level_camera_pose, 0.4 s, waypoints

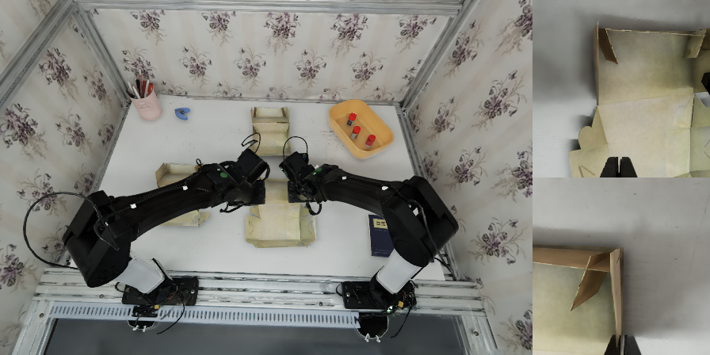R 119 795 416, 0 92 39, 100 -1 3, 2. L -25 732 371, 30 90 32, 95 -29 -7, 0. Camera 832, 1 86 51, 100 -1 0
R530699354500592539600499503002 L494683343530590532595471493000

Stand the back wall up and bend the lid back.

R530699354500592539600499503000 L507687312520592534598480496000
